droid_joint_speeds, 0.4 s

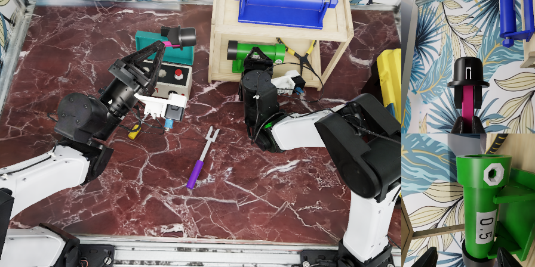R joints 33 115 52 49 34 100, 469 -106 104, 97 -3 -23, -23 3 -97, 55. L joints -24 80 29 70 13 97, 349 102 300, 75 -60 30, 34 -4 -94, 10. Camera -49 19 822, 41 0 -91, 2 -100 1

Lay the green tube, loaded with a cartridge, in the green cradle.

[0.00, 0.00, 0.00, 0.00, -0.01, 0.00, 0.40, 0.00, 0.00, 0.00, -0.01, 0.00, 0.00, 1.00]
